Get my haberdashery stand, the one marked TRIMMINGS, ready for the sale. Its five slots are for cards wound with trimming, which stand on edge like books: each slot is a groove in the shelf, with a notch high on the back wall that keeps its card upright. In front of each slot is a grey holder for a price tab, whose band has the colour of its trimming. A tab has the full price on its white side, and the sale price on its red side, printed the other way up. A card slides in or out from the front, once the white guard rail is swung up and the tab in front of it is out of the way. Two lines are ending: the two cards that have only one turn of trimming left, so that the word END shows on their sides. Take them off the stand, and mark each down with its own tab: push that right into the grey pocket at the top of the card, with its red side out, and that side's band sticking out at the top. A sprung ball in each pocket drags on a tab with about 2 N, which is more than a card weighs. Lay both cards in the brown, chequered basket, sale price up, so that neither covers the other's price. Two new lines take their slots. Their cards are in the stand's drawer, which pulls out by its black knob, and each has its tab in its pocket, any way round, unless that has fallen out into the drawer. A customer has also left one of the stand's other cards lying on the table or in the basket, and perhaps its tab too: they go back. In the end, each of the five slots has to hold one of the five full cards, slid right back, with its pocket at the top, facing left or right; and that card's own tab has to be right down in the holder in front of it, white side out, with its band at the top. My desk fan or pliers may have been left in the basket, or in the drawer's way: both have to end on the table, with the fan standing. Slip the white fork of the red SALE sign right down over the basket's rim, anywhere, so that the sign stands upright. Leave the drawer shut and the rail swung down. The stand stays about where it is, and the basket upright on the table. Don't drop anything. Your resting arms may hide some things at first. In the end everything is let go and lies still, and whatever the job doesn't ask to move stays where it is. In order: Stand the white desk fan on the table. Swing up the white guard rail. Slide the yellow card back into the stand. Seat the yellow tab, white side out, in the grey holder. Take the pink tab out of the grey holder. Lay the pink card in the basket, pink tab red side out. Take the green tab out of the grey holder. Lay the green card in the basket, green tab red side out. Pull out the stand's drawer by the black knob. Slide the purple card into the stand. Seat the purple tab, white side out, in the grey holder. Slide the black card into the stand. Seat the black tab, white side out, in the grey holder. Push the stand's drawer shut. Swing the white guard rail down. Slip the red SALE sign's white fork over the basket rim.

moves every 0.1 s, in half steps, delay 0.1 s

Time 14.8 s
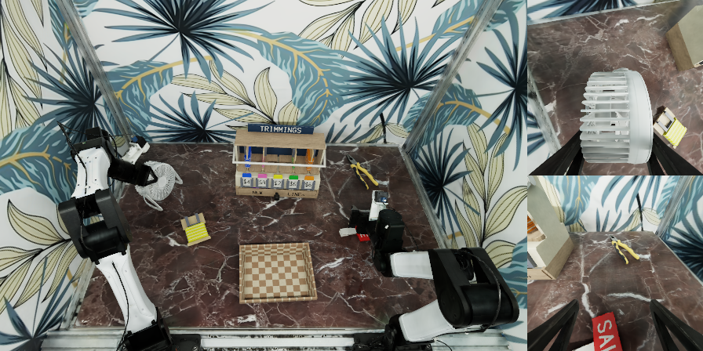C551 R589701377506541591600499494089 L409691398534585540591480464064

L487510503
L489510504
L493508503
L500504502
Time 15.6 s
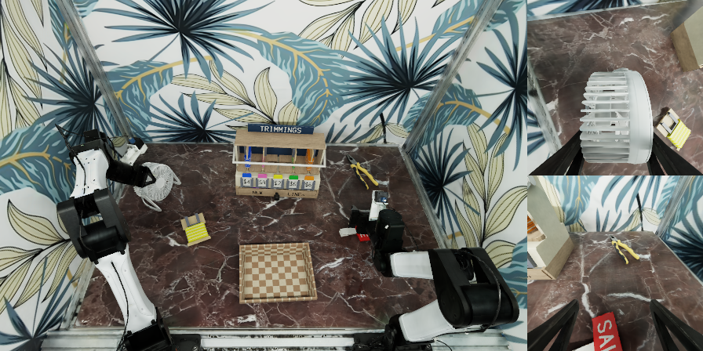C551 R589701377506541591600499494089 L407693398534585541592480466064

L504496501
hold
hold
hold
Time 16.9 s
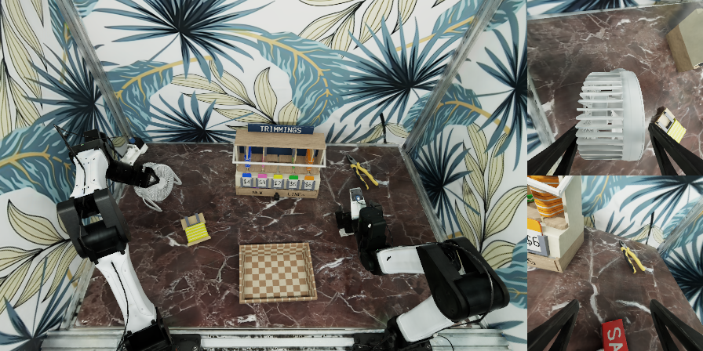C551 R577699381509537592593464505071 L408691397536584540591477466087

R454458533514494442472 L473428452
R452458533514494442492 L473418452496502501500
R452456533514492444500 L478418459499496504500
R450456533514492444500 L481426461499490506500
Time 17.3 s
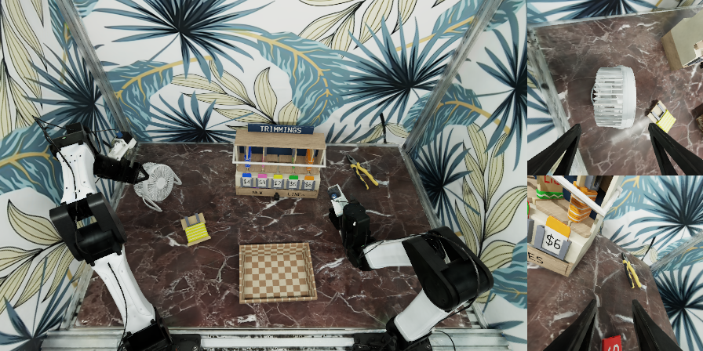C551 R568696385511530595579439510042 L402679394534584542592479468087

R448458532514492444500 L506448452496478509500
R445460531512492443500 L525454446497464516500
R449462528510492449500 L547472438494458517500
R456464526512494453500 L553484452498456520500
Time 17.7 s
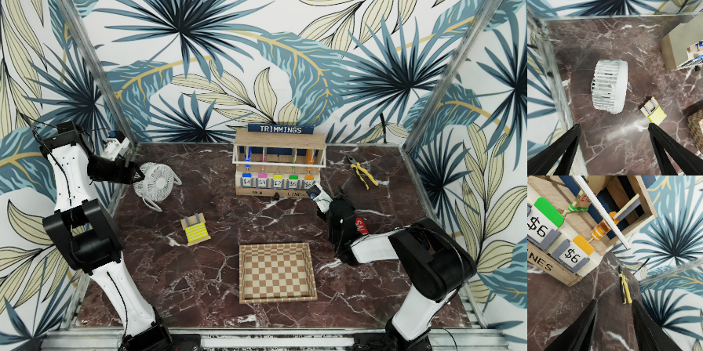C551 R560693388511525596561422513042 L405675386529586542595478478087

R465468523510496459500 L550502465496458518500
R463472521510496461500 L541524470495456515500
R461472521510494463500 L536534473493454515500
R459470520510494463500 L539538471492454517500
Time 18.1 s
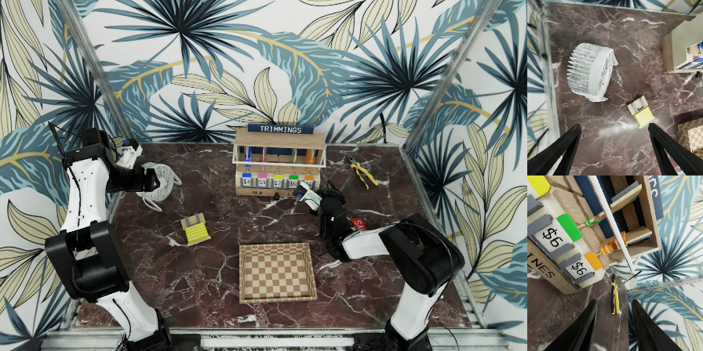C551 R553690391510519598540410514042 L419677377517589541598482497087

R461472523509494465500 L540538476494456517500
R461472523509494465500 L537540477494456517500
R461474521509494465500 L535542477495456515500
R470478516507496475500 L517530485499462514500
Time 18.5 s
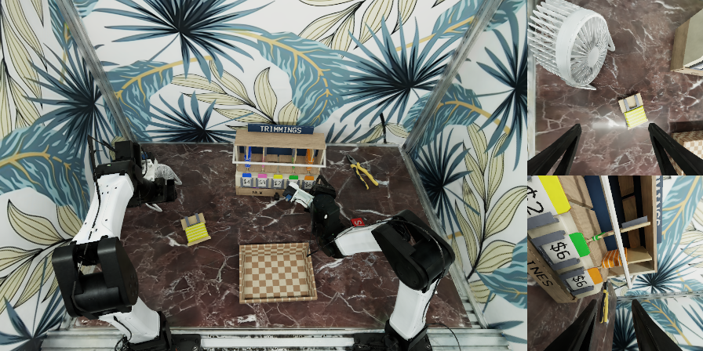C551 R548688394508516598525404513042 L429684372509592538598486511087

R469480514507496477500 L518530483499464514500
R466480516507496475500 L522532480499464516500
R461480519508496473500 L532542472495462515500
R468482516506496479500 L525532477495468513500
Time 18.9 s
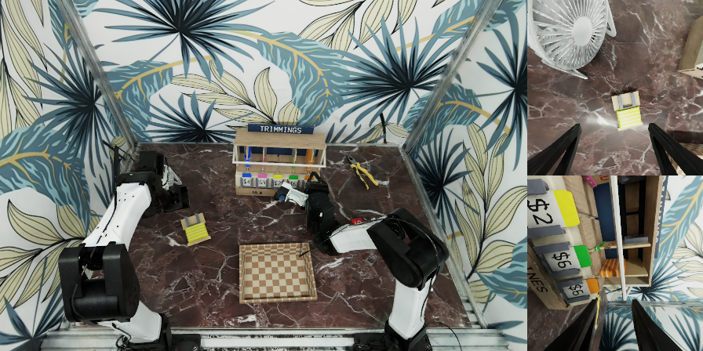C551 R543686396505513599511401513042 L437691369502594534596489524087

R474484519508498483500 L521528476497468514500
R477486522507498487500 L517524475497470514500
R477488524506498489500 L516528471497472516500
R477488522506498493500 L516522473497478514500
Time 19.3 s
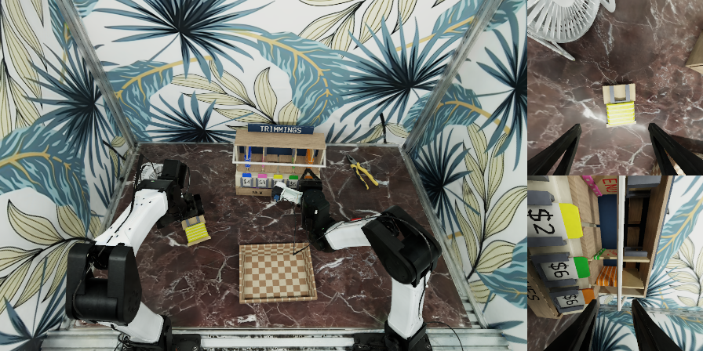C551 R540685398504511599502401511042 L445697365497596529593492535087

R480488518505496495500 L506516479499480514500
R484490517 L502512482499484514500
R488494518504498501500 L499510484499490514500
R490496518 L497510485497494514500
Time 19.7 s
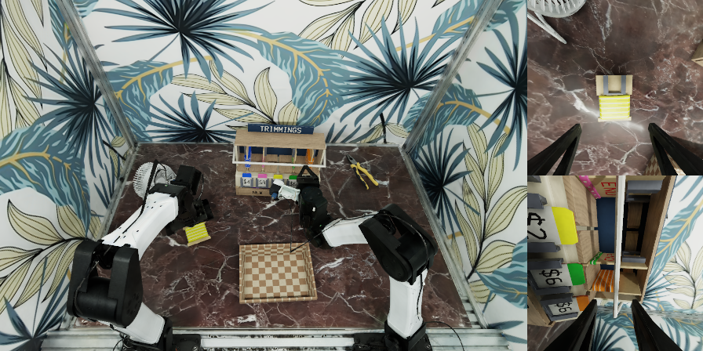C551 R538684400504510599499400510042 L450699362494596527591494540087

R492496519 L495510485497496514500
R494496517503500505500 L493510484497498514500
R494494517 L493512482495500513500
R496496518 L493514482495500513500
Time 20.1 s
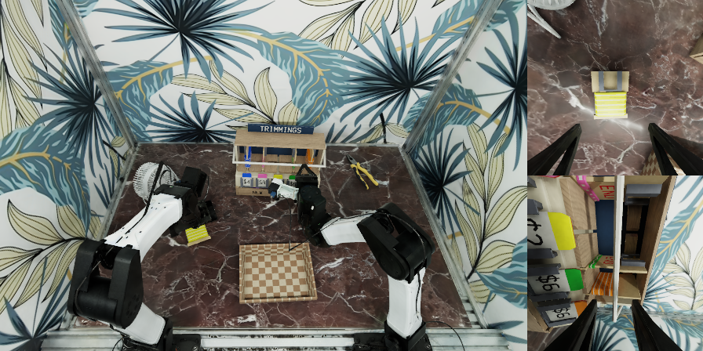C551 R537684402504509600499400509042 L452700361494596527591494540087

R497498516 L489512485495498513500
R497500514 L485512485495498513500
R498500512 L480510488495496513500
R498498510 L480510488497498514500
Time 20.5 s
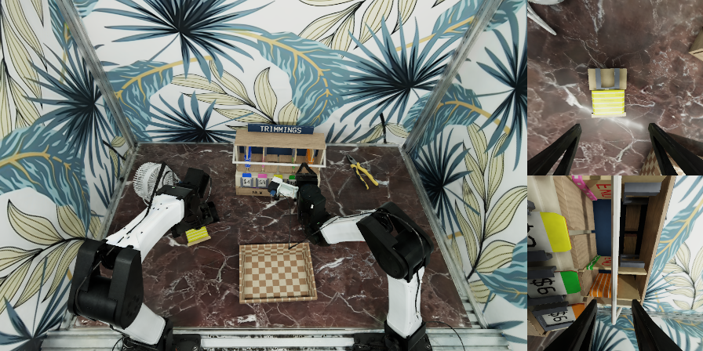C551 R537684403504509600499400509042 L454700361495596527592494540087

R498498510 L480510488497498514500
R498500508 L480510488495498513500
R497500505 L484506490498498512500
L489504494498498510500
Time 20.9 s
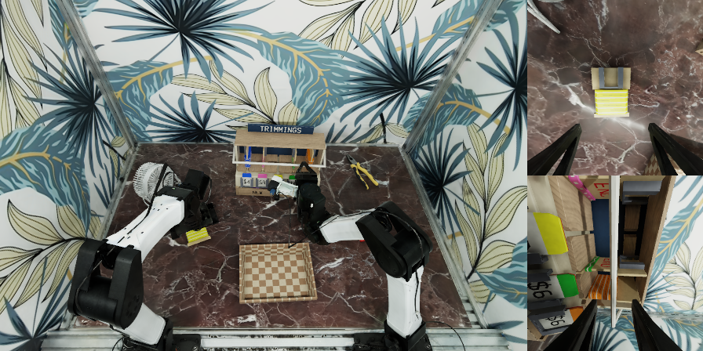C551 R537684404504508600500400508042 L452701360491596526591498541087

L493504494499500506500
L497502495
hold
hold
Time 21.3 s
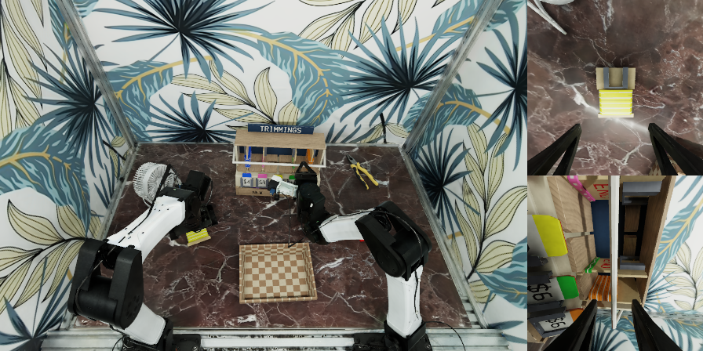C551 R537684404504508600501400508042 L451701359488596525591501541087

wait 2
R501500504
R500502508
R501504516
R502506521
R503508517
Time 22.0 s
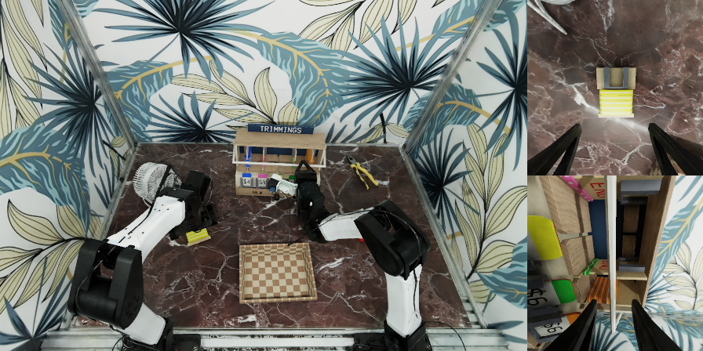C551 R537684406504508600501400508042 L451701359488596525591501541087

R503508513496500499500
R503508513
R503506517
R502508513
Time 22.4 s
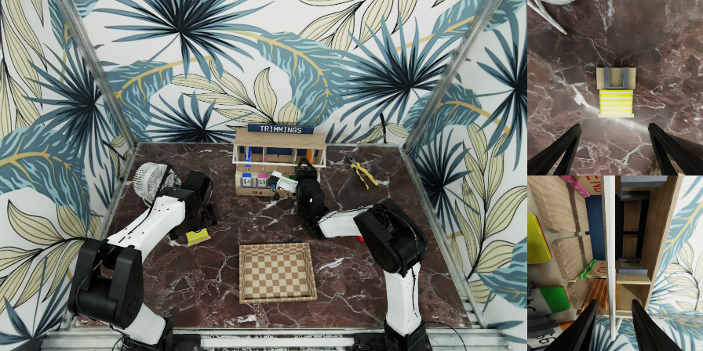C551 R537683408504508600502400508042 L451701359488596525591501541087

R502510511
R502510509
R503508507
R503508505
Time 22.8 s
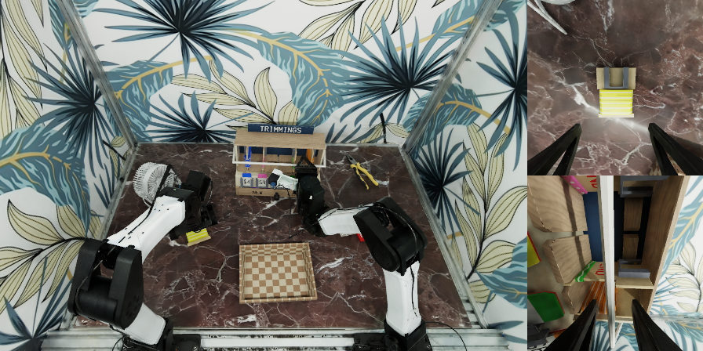C551 R537684410504508600502400508042 L451701359488596525591501541087

R502508500
R500508500
R500508500
R500508500
R500506500
R500504500
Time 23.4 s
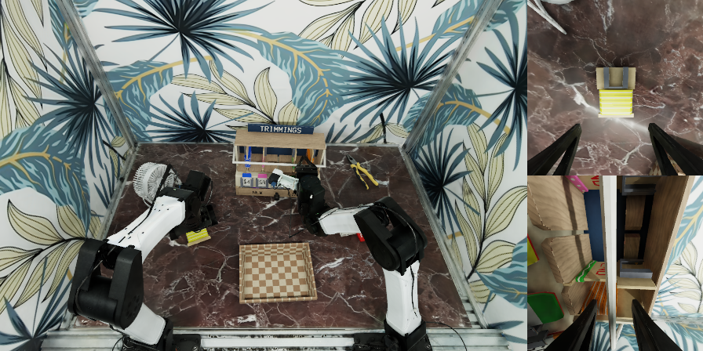C551 R538684410504509600501400509042 L451701359488596525591500541087

hold
hold
hold
hold
R500498500502500500470
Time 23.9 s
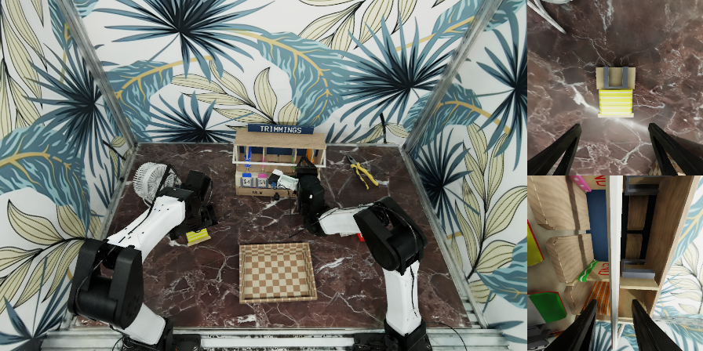C551 R538685410504509599501400509042 L451701359489596525591500541087

R500500500502500500470
R500500500502500502484
hold
R500494500
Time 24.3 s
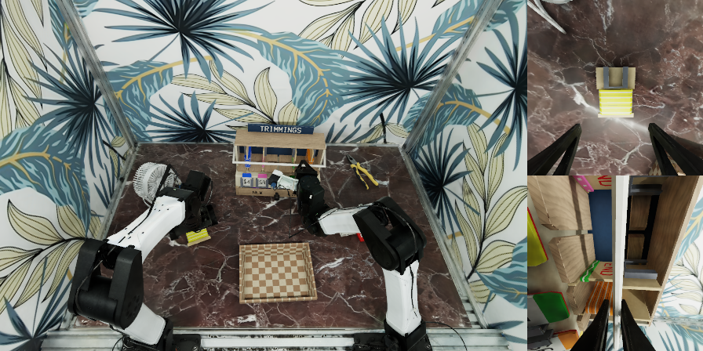C551 R538685410504510599501400510013 L451701359489596525591500541087

R500494500
R500494500
R500496500
R501502496494500499500
R502508492486502497500
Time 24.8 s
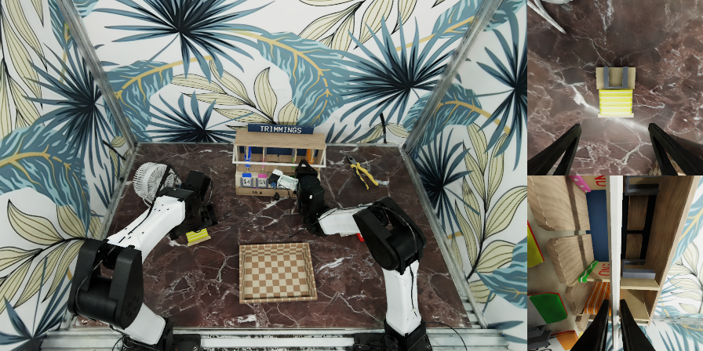C551 R538685410504509600502400509013 L451701359489596525591500541087

R502502488478500496500
R504490482473500494500
R504478480471500494500
R502466480474500497500
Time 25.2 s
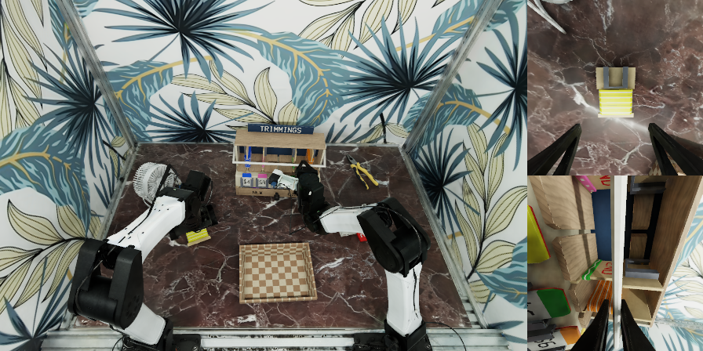C551 R538685410504517599501401517013 L451701359489596525591500541087

R501456486478500498500
R503452486480500500500
R502444488484500501500
R502434488485500501500
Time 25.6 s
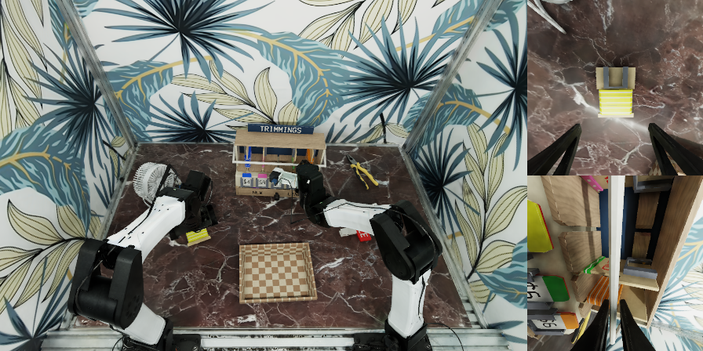C551 R538683409505529596499404529013 L451701359489596525591500541087

R502428492487500503500
R503422495489500504500
R502416500493500507500
R499408504494498507500
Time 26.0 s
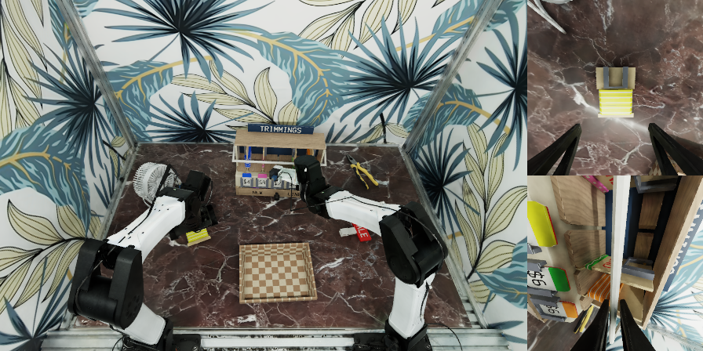C551 R538681408506542590497410542013 L451701359489596525591500541087

R500402510496498509500
R500396518500498510500
R503396525502500513500
R505412527500500510500
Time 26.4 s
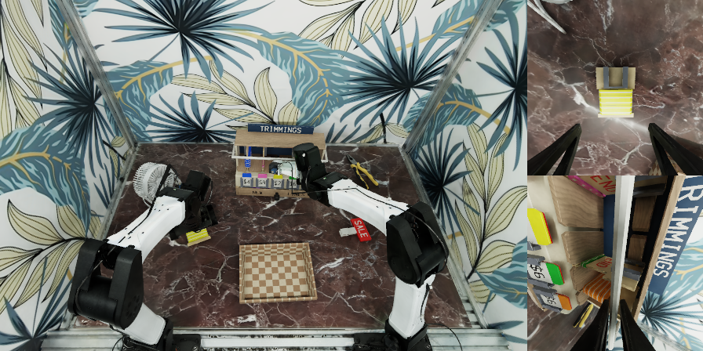C551 R537675409504548587497413549013 L451701359489596525591500541087

R507444526491500504500
R507480524482500498500
R504498521480500496500
R505504517482500498500
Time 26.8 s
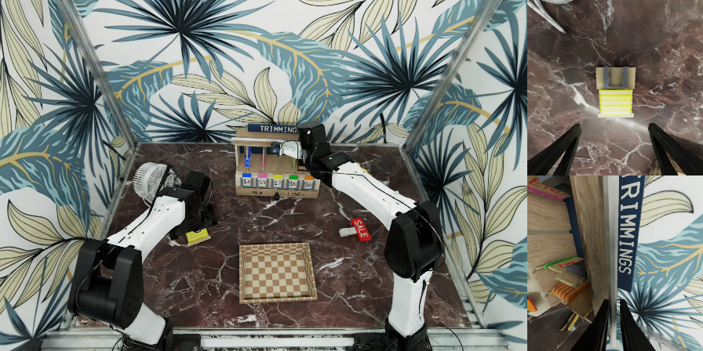C551 R538663416503548587502413548013 L451701359489596525591500541087

R505504513484500499500
R506504509486500497500
R506496511492500498500
R505488517498502500500
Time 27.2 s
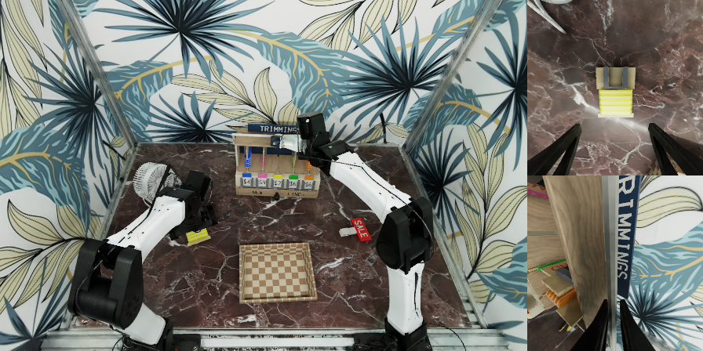C551 R538662420502554584502416554013 L451701359489596525591500541087

R503490513
R503492507
R504494499
R502494498
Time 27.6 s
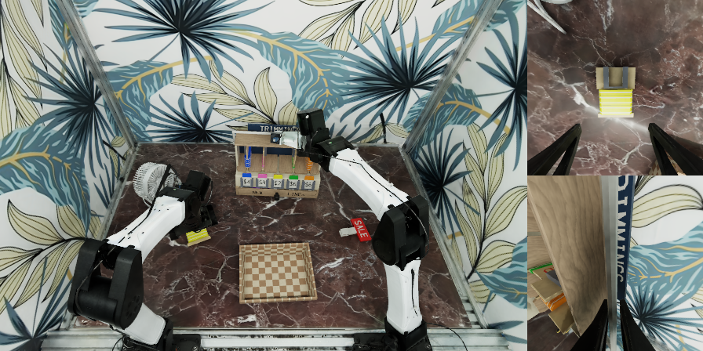C551 R538662422502554584503416554013 L451701359489596525591500541087

R502494498
R502494498
R502494498
R502494498
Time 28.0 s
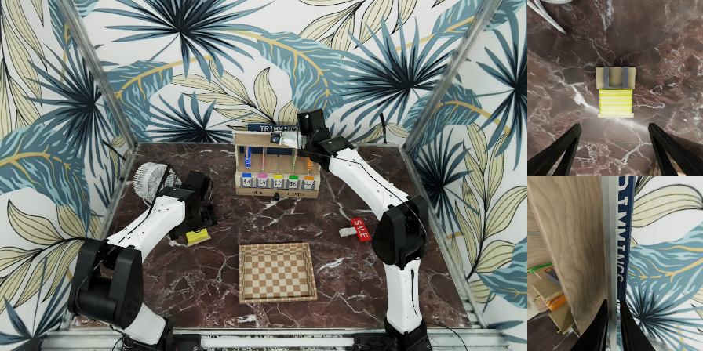C551 R538662422503554584503416554013 L451701359489596525591500541087

R502494498
R502496498
R502496498
R502496498
R502496498
R502496498
R503492486 L498510508
R505488475498502502500 L499518514504500499500
R503478447494504507500 L498530512502500500500
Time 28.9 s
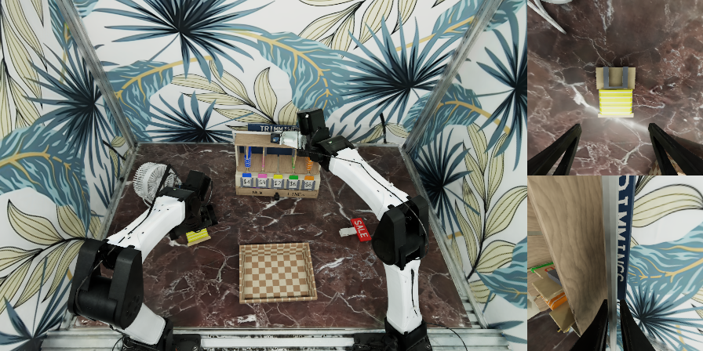C551 R538662422503554584503416554013 L451701359489596525591500541087

R502468421491504513500 L496540507498500500500
R493474413485506525500 L496532507
R482486419480506537500 L496524507
R480506430475508544511 L496516507
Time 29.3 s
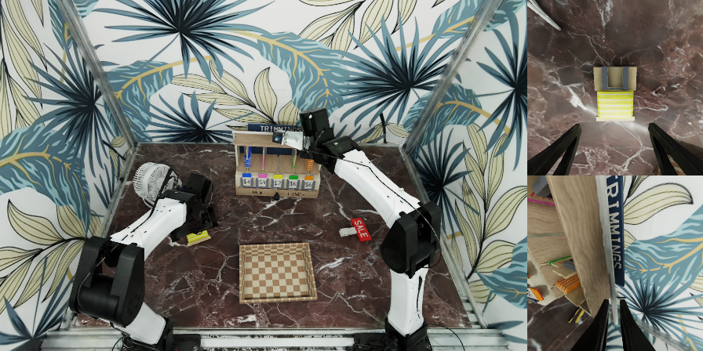C551 R538656414502556583512417555013 L451705359489596525591500541087

R479524434468506547511 L497514505
R477528432466504546507 L497514505
R474518429468504548500 L497514504
R474510427469504551500 L497514504
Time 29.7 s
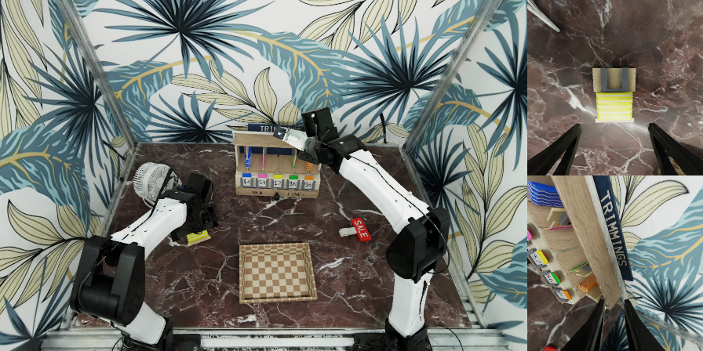C551 R536656407494563578533428561024 L451705360489596526591500540087

R474508427471504551500 L498508502
R474510429469504551500 L500504502
R473510431469504551500
R473510431469504551500
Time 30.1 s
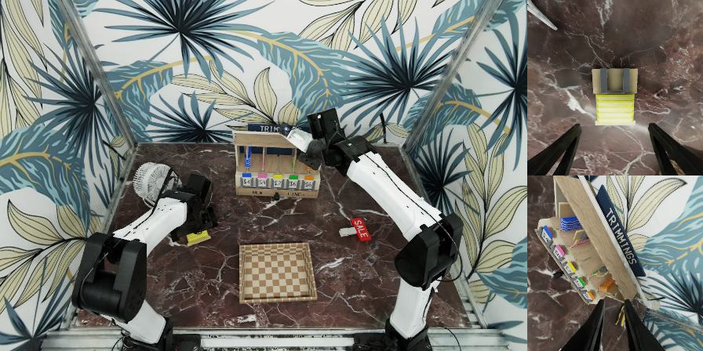C551 R534655400482567572552445565024 L451706360489596525591500540087

R476512430469504551500
R475508432469504553500
R473504433471504553500
R472500437471504553500
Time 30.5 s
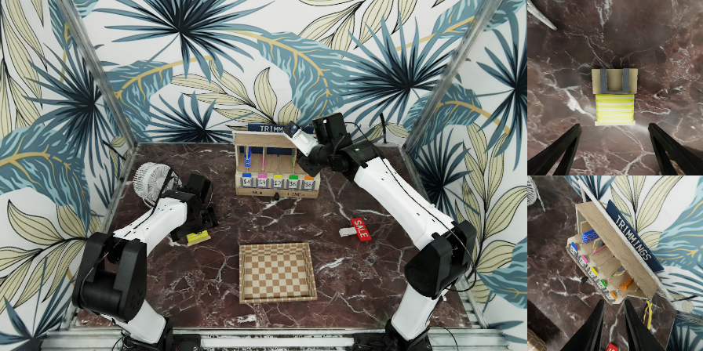C551 R531655391467570564567470568024 L451706360489596525591500540087

R474498439473506554500
R475496442475506554500
R475496442475506554500
R475492444475506554500
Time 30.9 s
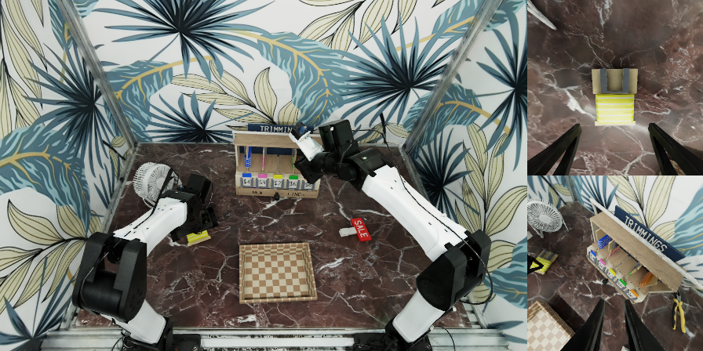C551 R528655383454567558576495565024 L451706360489596525591500540087

R476490446477504554500
R480490459483502541500
R483494462485500536500
R483494466488500530500
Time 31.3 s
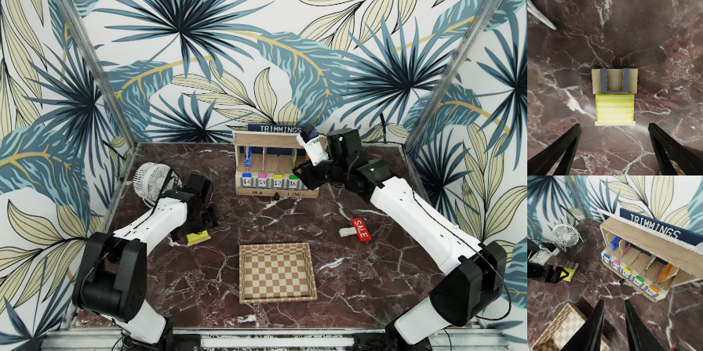C551 R527654378445562555578515561024 L451706360489596525591500540087

R485500464486498528500
R489500465489498524500
R490500467492496519500
R494506468493496515500
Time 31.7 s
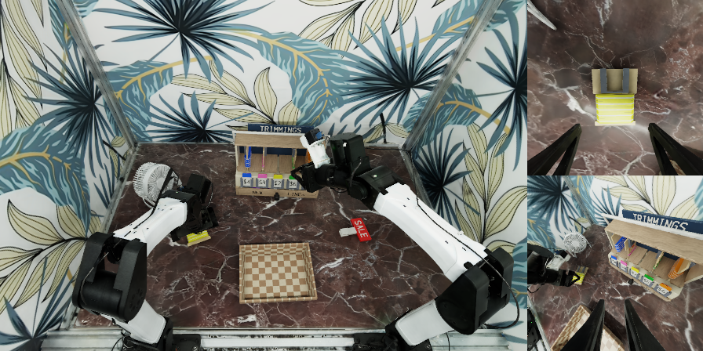C551 R526654375439558554577528557024 L451706360489596525591500540087

R496508471494494511500
R495510473494494507500
R496508479495494505500
R496506481497494504500
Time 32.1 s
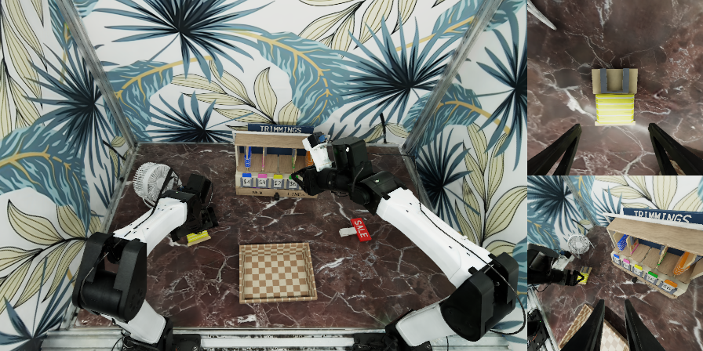C551 R526654373438557553577532556024 L451706360489596525591500540087

R495506483497494504500
R495506483497492504500
R495506483498492502500
R495506483500492502500
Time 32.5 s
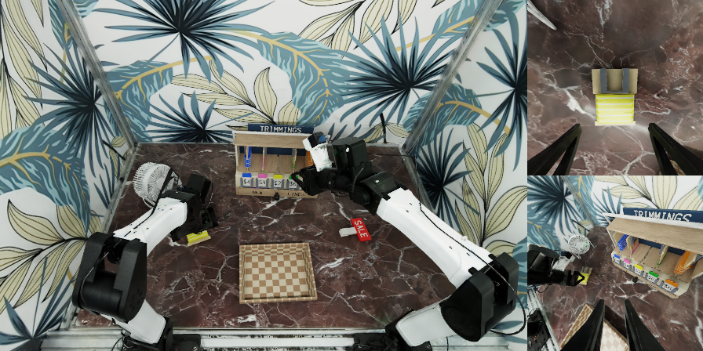C551 R526654373437557553576532556024 L451706360489596525591500540087

R497504485500494502500
R498502489
R497498495
hold
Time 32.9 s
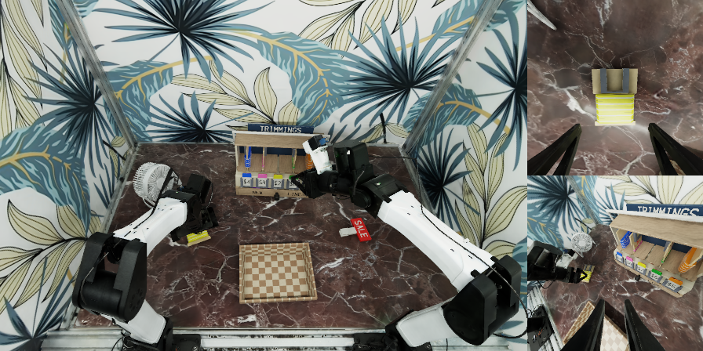C551 R525655371435557551574534557024 L451706360489596525591500540087

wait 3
L499502504
L500506508504500501500
L499516514
L498522520506500499500
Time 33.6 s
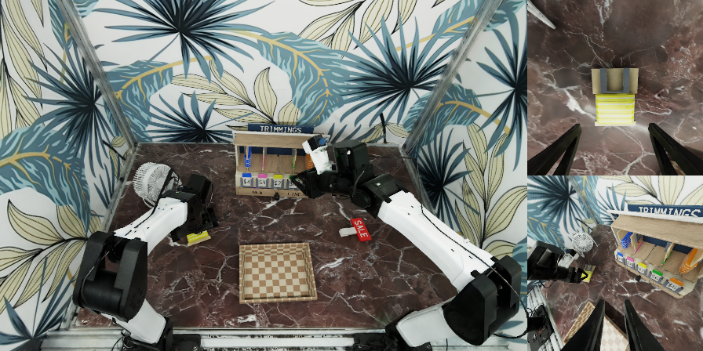C551 R525655371435557551574534558024 L451707360489596525591500540087

L496534520
L494536517
L494530517
L495524515504502499500
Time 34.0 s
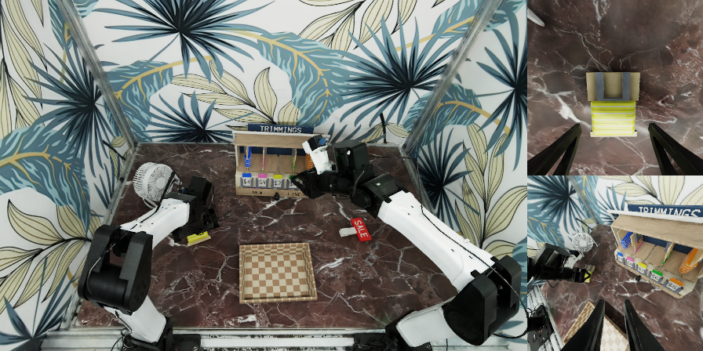C551 R525655371435557551574534558024 L451712362489596525591500541087

L495520513
L494520509502502498500
L494520507
L495520503498502500500
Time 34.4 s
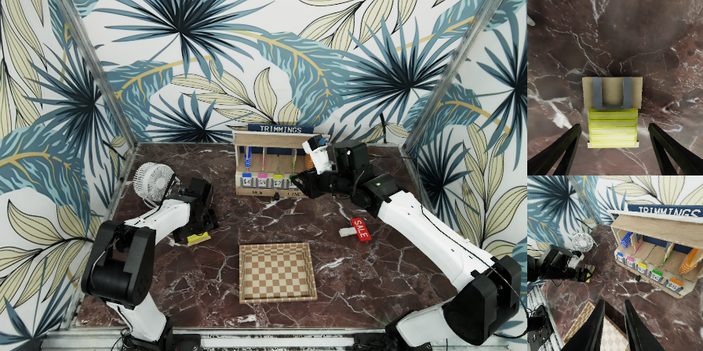C551 R525655371435557551574534558024 L450715363489596525591500540087

L496520501
L496514499
L496508501
L498504502
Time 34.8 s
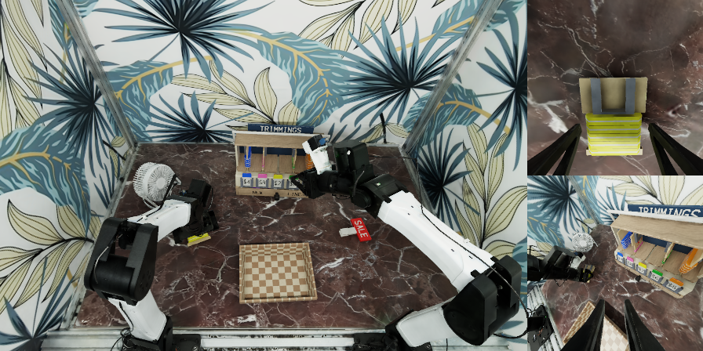C551 R525655371435557551574534558024 L450717363489596524592500540087

L498504502
L498504502
L498504502
hold
hold
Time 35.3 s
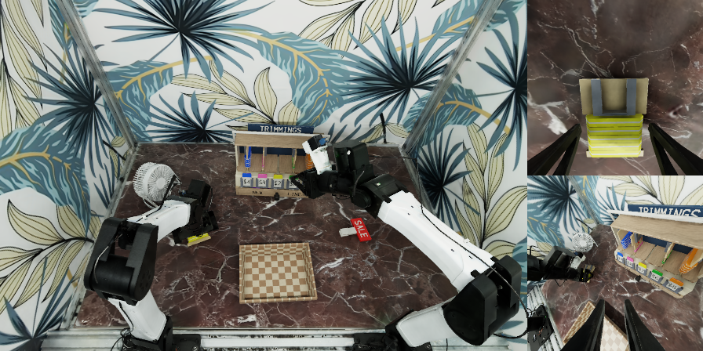C551 R525655371435557551574534558024 L450717363489596524592500540087

hold
hold
hold
R494504509 L500500498498498500470
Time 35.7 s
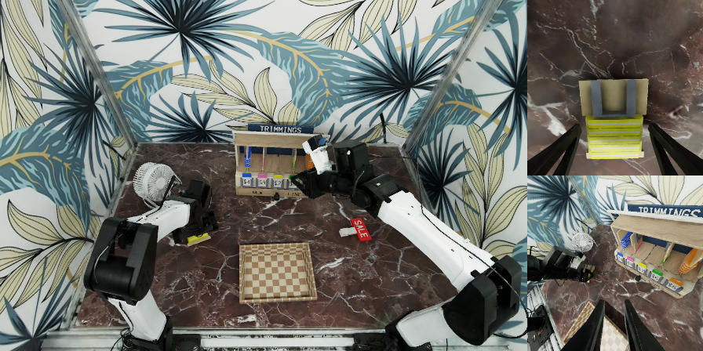C551 R525655371435557551574534558024 L450718364490596525592500540087

R484508517502502500500 L500500498498498500470
R479516520 L500500498498498500484
R475526523498500500500 L500500498500498500492
R476528518 L499486494496500501492
